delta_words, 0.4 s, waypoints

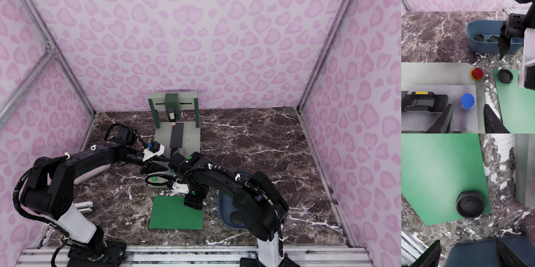R -32 824 334, 7 100 -2, 30 0 95, 63. L -167 770 457, 88 47 -2, -2 -1 -100, 39. Camera 898, -3 78 62, 100 3 0

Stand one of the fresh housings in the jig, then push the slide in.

R right 51 up 34 near 4 tipaway 1 cw 21 tipleft 1 open 1 L right 9 down 19 away 2 tipaway 0 open 1
